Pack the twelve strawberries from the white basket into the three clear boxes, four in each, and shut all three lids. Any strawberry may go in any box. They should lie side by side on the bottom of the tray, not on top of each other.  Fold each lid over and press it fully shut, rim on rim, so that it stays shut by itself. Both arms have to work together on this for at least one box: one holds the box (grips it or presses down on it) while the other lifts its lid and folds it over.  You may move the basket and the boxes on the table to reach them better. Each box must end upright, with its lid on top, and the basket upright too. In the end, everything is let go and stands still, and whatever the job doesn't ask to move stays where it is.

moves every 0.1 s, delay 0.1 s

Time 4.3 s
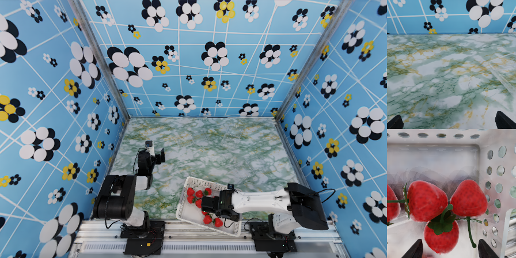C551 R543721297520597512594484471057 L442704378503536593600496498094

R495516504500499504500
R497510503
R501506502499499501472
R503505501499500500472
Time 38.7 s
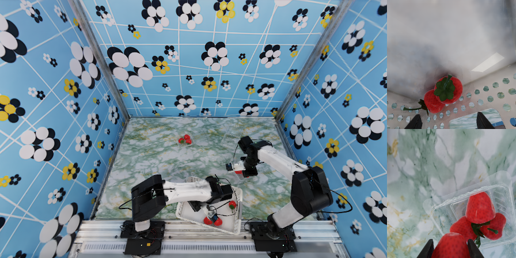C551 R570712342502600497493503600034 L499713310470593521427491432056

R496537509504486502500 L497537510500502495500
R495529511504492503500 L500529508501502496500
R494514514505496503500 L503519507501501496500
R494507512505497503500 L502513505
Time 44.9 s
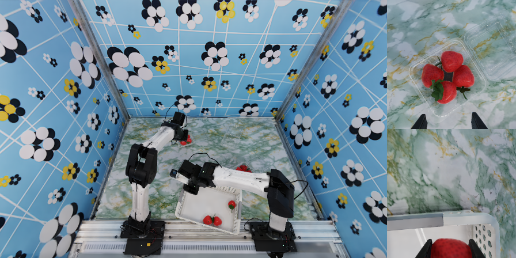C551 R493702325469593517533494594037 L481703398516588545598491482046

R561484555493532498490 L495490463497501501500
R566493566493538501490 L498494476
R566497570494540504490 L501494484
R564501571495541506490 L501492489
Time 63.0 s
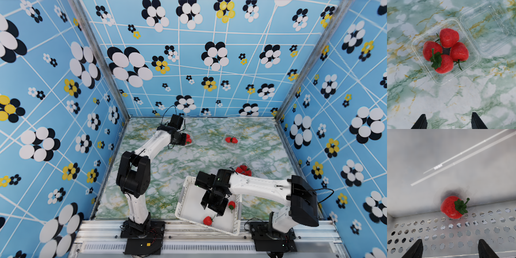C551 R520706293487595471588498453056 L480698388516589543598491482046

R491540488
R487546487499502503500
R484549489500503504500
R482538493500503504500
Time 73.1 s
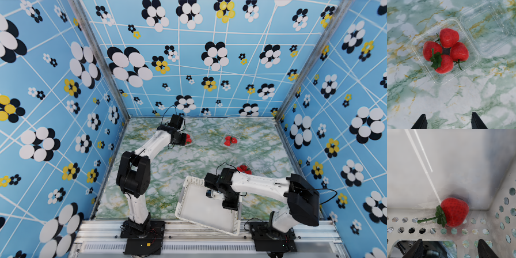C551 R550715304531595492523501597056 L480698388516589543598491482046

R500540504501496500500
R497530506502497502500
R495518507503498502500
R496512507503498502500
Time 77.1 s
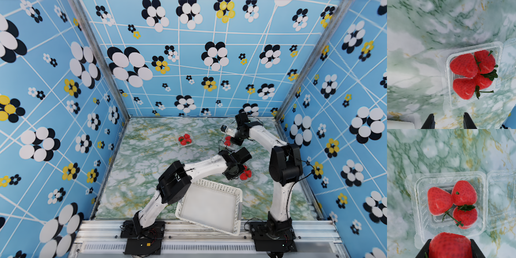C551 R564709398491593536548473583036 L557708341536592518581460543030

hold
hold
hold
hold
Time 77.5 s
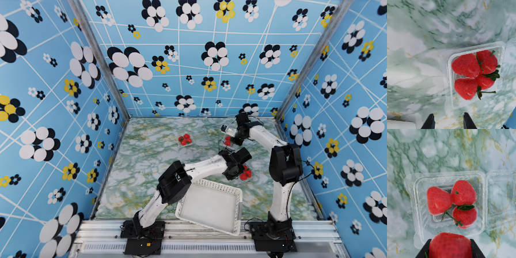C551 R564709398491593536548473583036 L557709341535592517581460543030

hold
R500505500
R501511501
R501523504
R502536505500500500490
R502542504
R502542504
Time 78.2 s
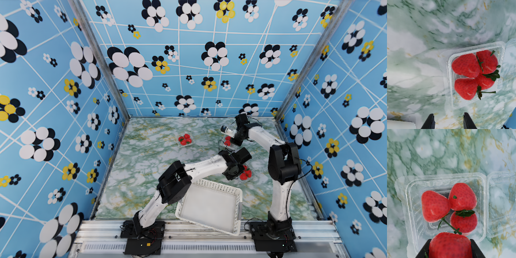C551 R564716400491593536549473583036 L557709341535592517581461543030

R501529505501500500490
R500519505
R501516500
R501515496
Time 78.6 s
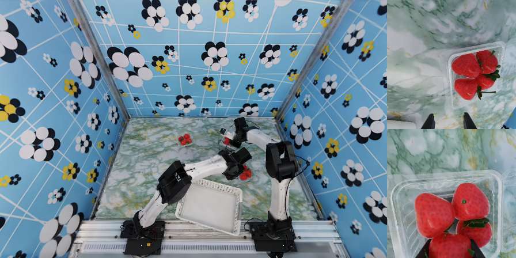C551 R564720403490592538549471582036 L557709341535592517581461543030

R502515493497500500514
R502515492497500500509
R503506490496500499506
R503496489496500499500
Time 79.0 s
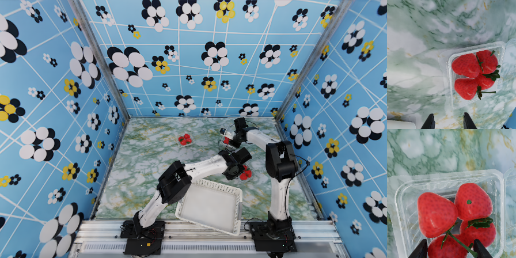C551 R564721404490591540549470582046 L557709341535592517581461543030

R503478486496500499500
R504461484496500499500
R508454481498501501500
R511449482503502504500
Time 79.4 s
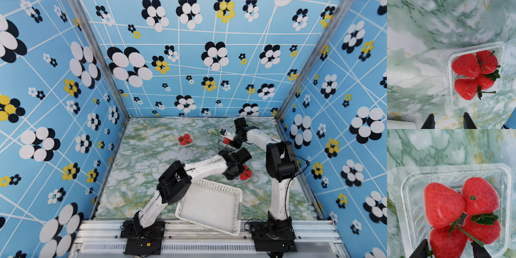C551 R565720400491593535549474583046 L557709341535592517581461543030

R522456470506503509500
R532470456507505514500
R544485440508507520460
R549488437512507524460
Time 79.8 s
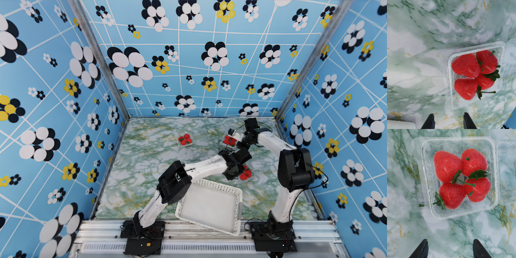C551 R574711388485592537556477580035 L557709341536592517581460543030

R550488437515507528475
R548486440517505529500
R543488444517503528500
R537493445516500527500
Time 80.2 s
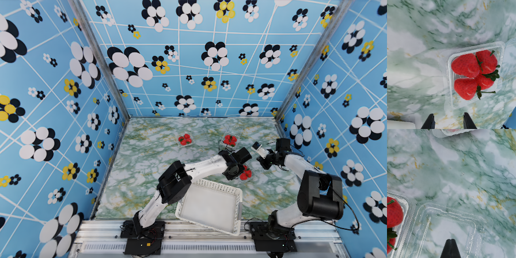C551 R600713361468582548575491565000 L557709341536592517581460543030

R524494454514496523500
R513495461512494519500
R497494475509492514500
R487496483505491510500
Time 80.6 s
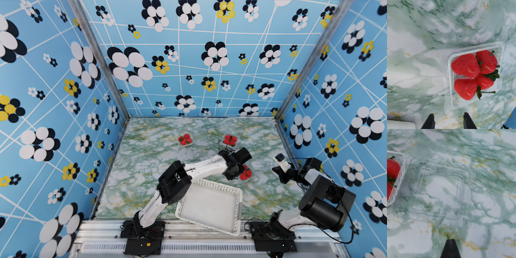C551 R613713349458569558579497561000 L557709341536592517581460543030

R483495490503493507500
R485495494502495506500
R488496495501497505500
R489497495500498505500
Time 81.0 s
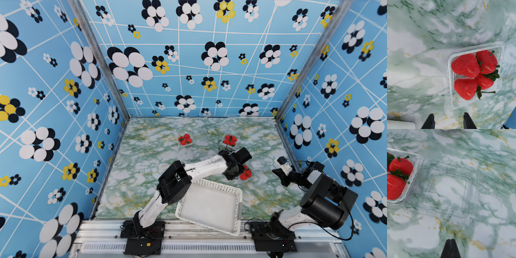C551 R611713348453566558576497565000 L557709341536592517581460543030

R490497495500498504500
R491498496499499504500
R494499497
R497498498
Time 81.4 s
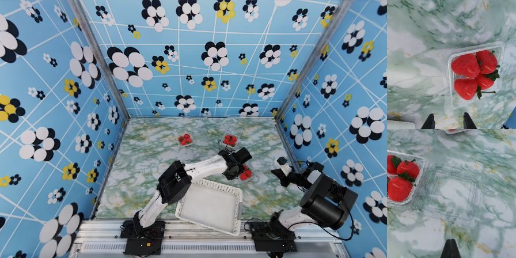C551 R610713347450565557575499566000 L557709341536592517581460543030

hold
hold
hold
hold
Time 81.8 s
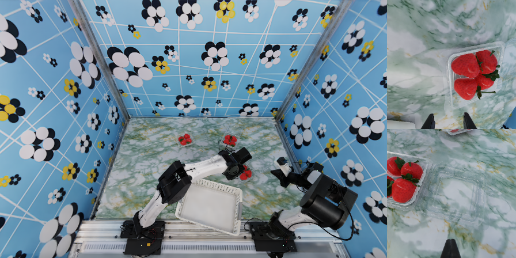C551 R609713347449565557575501566000 L557709341536592517581460543030

hold
hold
hold
hold
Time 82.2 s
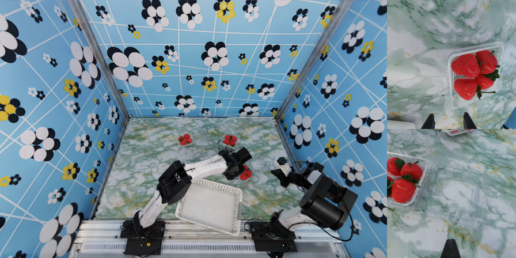C551 R609712347450565557575500566000 L557709341536592518581460543030

hold
L502506501501499500500
L504513502503497501500
L510529505502496501500
L514544506502495502500
L513544505501495502500
L512533505502496501500
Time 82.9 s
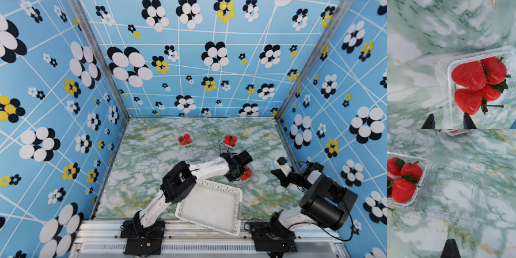C551 R609712347450565557575500566000 L560718342534592519580461545030

L509511506503497499500
L507496507504498497500
L505492506503498498500
L503494505503498499500
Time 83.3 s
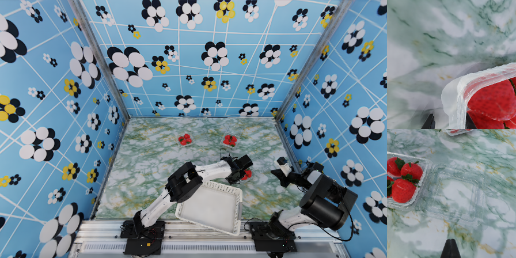C551 R609712347450565557575500566000 L562725342533592519580462547030

L501494504
L500497503
L499497502
L500497501
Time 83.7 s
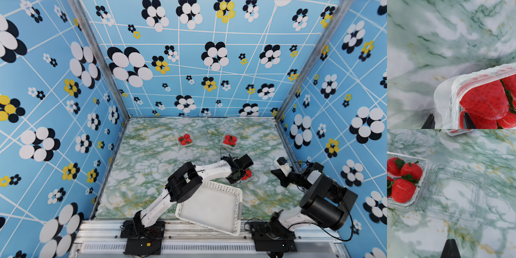C551 R609712347450565557575500566000 L562724343533592521579461547030

L500497500501500500493
L501497500500500500493
L501497500500500499485
L500497500500500499489
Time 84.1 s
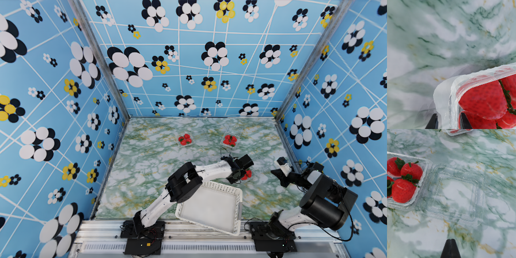C551 R609712347450565557575500566000 L563723343534592522579460547019

L498499499499500500488
L498499499499500500493
L498495499
L498490499
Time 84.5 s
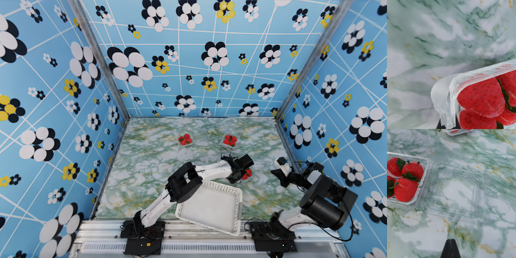C551 R609712347450565557575500566000 L563723343534592522579460547007

L498485499499501500494
L498481499500501500494
L500481499500501500495
L501483499
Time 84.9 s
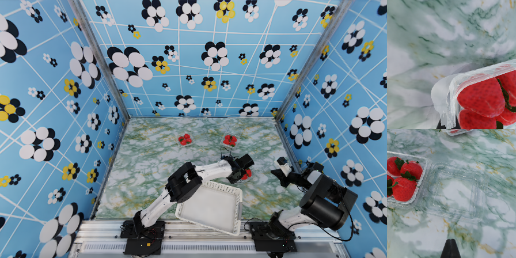C551 R609712347450565557575500566000 L562723343532592521579461547006

L501484500
L501487500
L501488500
L501488500
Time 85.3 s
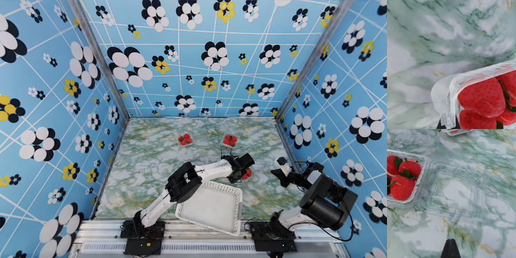C551 R609712347450565557575500566000 L562722343532593521579462547006

L502488501
L502489501
L502490501
L501494500
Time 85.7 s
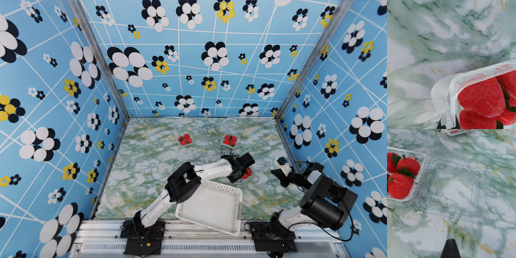C551 R609712347450565557575500566000 L562719343533592522579461547006

hold
hold
L500503499
L500503500
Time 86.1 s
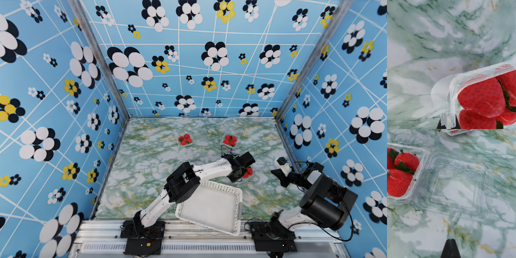C551 R609712347450565557575500566000 L563718343533592522579460547006

L500503500
L500503500
L500503499
L500503499
L500503499
L500503500
L499503500
L499503500
L500503500
L500503500
L500503500
R498507502 L500502500
R495514504500499501500 L500502500
R493527507500498501500 L500502500
R492539509499497502500 L500502500
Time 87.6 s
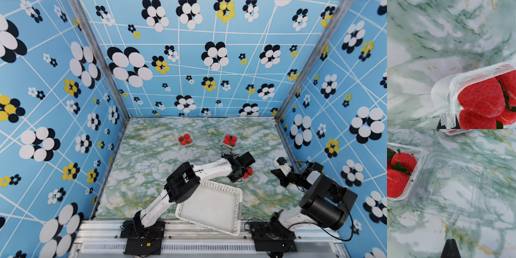C551 R608714348450565558575499566000 L563718343534592522579460547006

R492536511500497503500 L500502500
R493526514503498502500 L500502500
R492510521506499503500 L500502500
R488501525508500505500 L500502500
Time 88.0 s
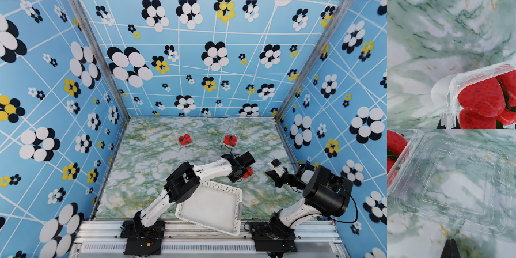C551 R606724351448564556573501568000 L563718343534592522579460547006

R491490525509500508500 L500502500
R495482522509500510500 L500503500
R495472517509500511500 L500506500
R493464517510499511500 L500510500
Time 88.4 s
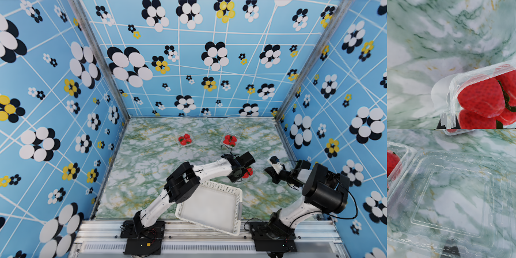C551 R605721356445559560574500568000 L563718343534592522579460547006

R482462511508499509500 L500514500
R471461506506499506500 L500518499
R461463500503498504500 L499519499
R457468493500499503500 L497519498
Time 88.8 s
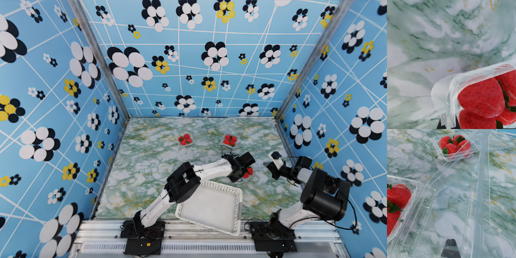C551 R600711359442552563573498568000 L563719343534591522578459547006

R460476490497501502500 L497515499
R464481488495502501500 L498512499
R475490490494503501500 L498510499499500500524
R484498492494504501500 L498510499499500501524
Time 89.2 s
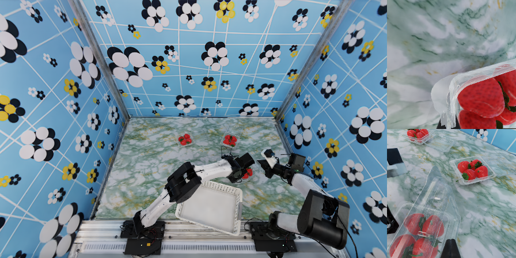C551 R585699356440550563571496571000 L563720343534591522579459547011

R494505495494504502500 L495503497499500501518
R497508496494503501500 L491494495
R499506499496502501500 L484474491
R499505499 L479452488
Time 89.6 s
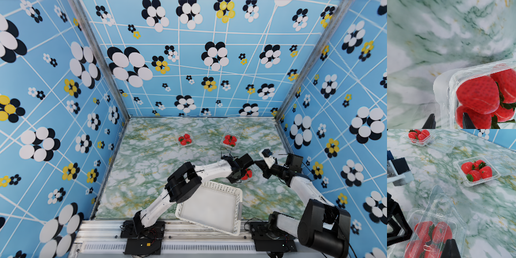C551 R583699355442552562573500568000 L562722343533592521579461547029

R497504498 L474440492
R495504497498500499500 L472437499502500497500
R487507493495499496500 L461456512501501498500
R480508490492500493500 L448479525500502501500
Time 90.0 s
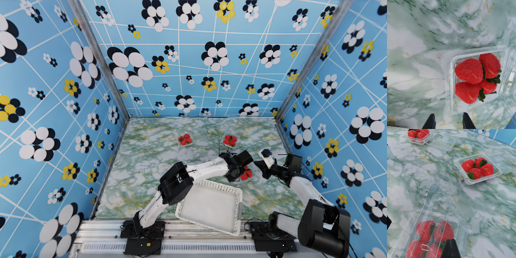C551 R582700354442554561573501568000 L556707341536591522579458545029

R473515485488500490500 L430493542499503503500
R472523482485502488500 L421494551500504502500
R477533482483504486500 L420488555502507499500
R482540484483506485500 L423482555503509496500
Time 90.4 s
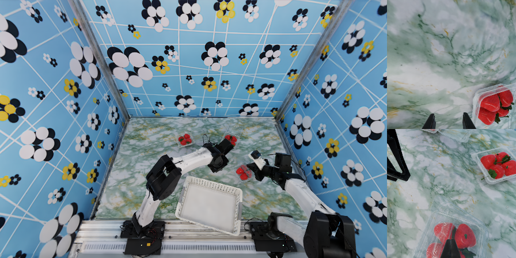C551 R571703350444564553569501572000 L534711354530594518580465549029

R492539490487507487500 L426482554504511495500
R499537495490507489500 L427485552503512496500
R505527501494506493500 L425488550503513497500
R505517505498505495500 L425489548502513498500
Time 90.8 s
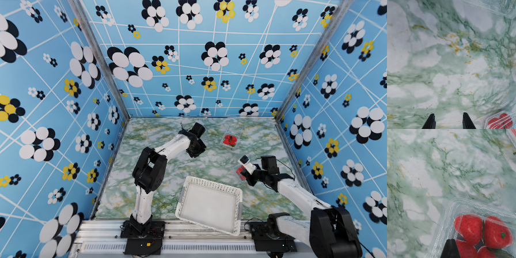C551 R567715345454578543572503570000 L503709377532593519581463546029

R503508505501503497500 L427492550501513499500
R503508502500502497500 L427498548500513500500
R503508500 L437504536498513501500
R503508499 L447505526497512500500
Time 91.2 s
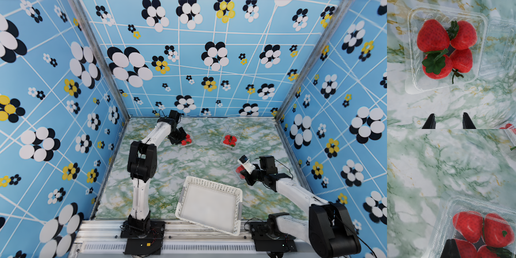C551 R567715346455577545573502569000 L480708395534592520582460540029

R503508499 L467503512497510500500
R503508499 L482500504497508499500
R502508498 L495497496497506499500
R502508497 L501495495498504498500
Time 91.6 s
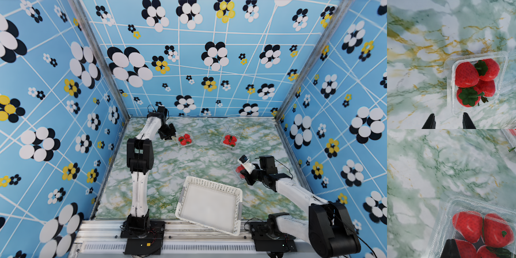C551 R567715347456577546573501568000 L467710402534592517585462536029

R502507496497500499500 L502495495498503498500
R502507495496500499500 L502496496
R502507494496500499500 L502496497
R502507493496500499500 L502496498
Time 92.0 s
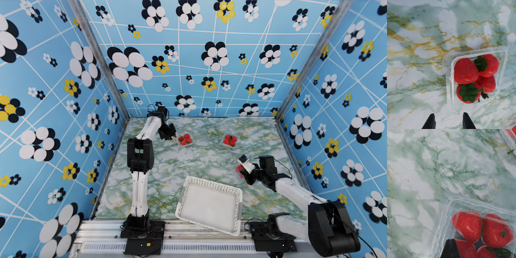C551 R566715348456576547573500569000 L468710401535592515586462533029

R502507493496500499500 L501497499
R503507493496500499500 L501498499
R502507493496500499500
R502507493496500499500
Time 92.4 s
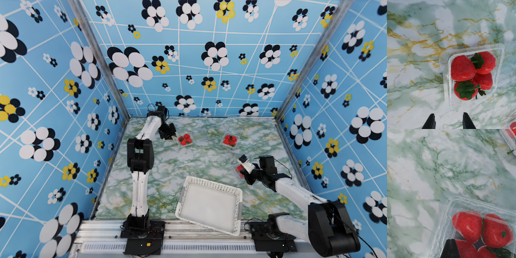C551 R566715348456576547573500569000 L468709401536592514586461533029

R502507493496500499500
R502507493496500499500
R502507493496500499500
R502499493496500499500 L502505497501499500500
R503491493496500499500 L505510494502499499500
R502478495496501499500 L511527495
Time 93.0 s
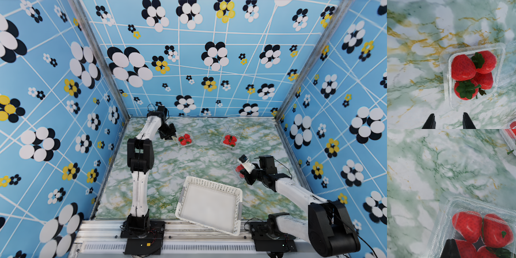C551 R567715348456576547573500568000 L468711400536592513586461533029

R500465497 L518531501504499499500
R489467510501501501500 L520521510507499499500
R478472522504501503500 L520516514508499499500
R460485538505503505500 L512511511506499499500
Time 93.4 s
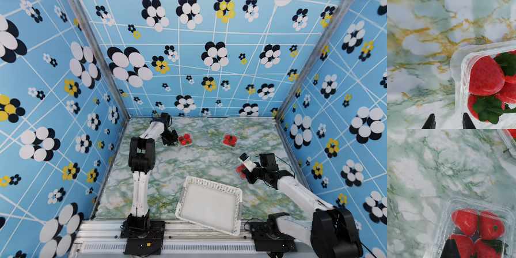C551 R566710347459580544574501567000 L472721398537592512586461533029

R448491554507506506500 L505510506503498500500
R435488574513508508500 L501509502
R429482587518511510500 L500507500
R427478594520512512500 L500506499
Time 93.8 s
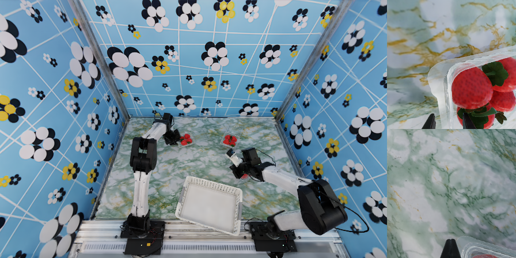C551 R547717359460581542575502566000 L475722401538591516586459531029

R426476594520512513500 L500507498
R435475583518511513500 L500505499
R444476570516509512500 L500502500
R462476550513507510500 L499500501500499501494
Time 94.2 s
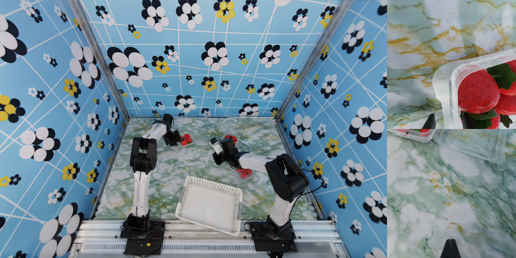C551 R526718381459573555580500560000 L474723400538591516585459533029

R474477537510505508500 L499500500500500501494
R485478524508503507500 L499500500500500501486
R488478519507502506500 L499500500500500500489
R490479515507501506500 L499499500500500500487
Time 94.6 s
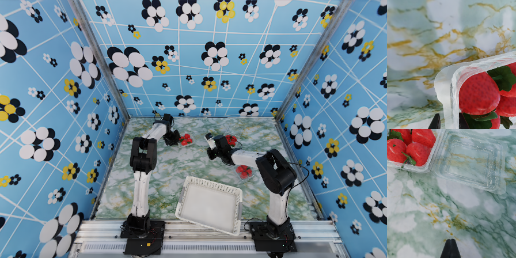C551 R522718387460570559583500556000 L474724401537592516585460533014

R489480514506500505500 L500499500500500500493
R489480513506499505500 L501494499
R489480513506499505500 L500490498
R491483511505499504500 L499486491500500500494
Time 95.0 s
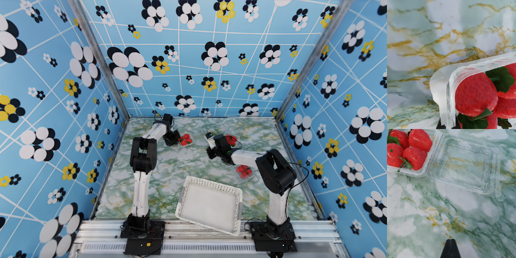C551 R522716388459569560583500556000 L474724401537591516585460533007

R494489507504499503500 L499482483499500500494
R497495503 L499482473499500500495
L500482468
L501483476
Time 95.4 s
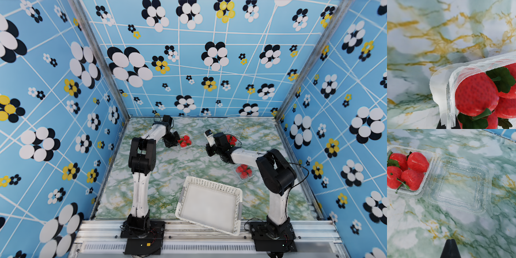C551 R520712391457564563583500556000 L474723395537592514585461534006

L502484487503500499495
R499501499 L502484499504500499495
R500501499 L501484501504500499495
R500501499 L501484501504500499495
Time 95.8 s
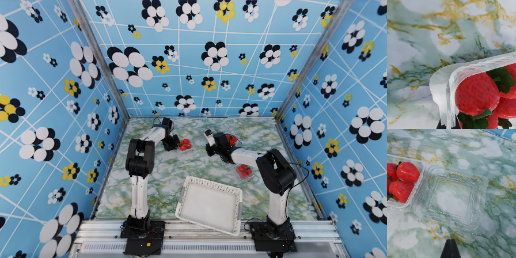C551 R520712391457564563583500556000 L474723390536592513586461534006

L501484501504500499495
L501484501504500499495
L501483501503500499495
L501484502503500499495
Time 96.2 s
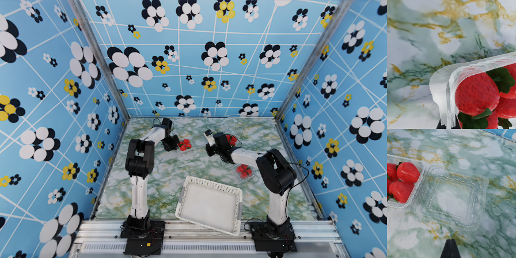C551 R520712391457564563583501556000 L474722390537592513586461534006

L501487502
L501492501
L501497500
hold
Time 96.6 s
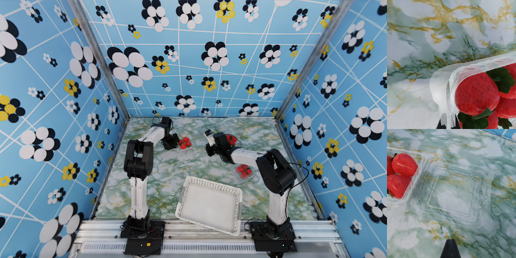C551 R520712391457564563583501556000 L474719390537592516585460533006

hold
hold
L501500502
L501500502
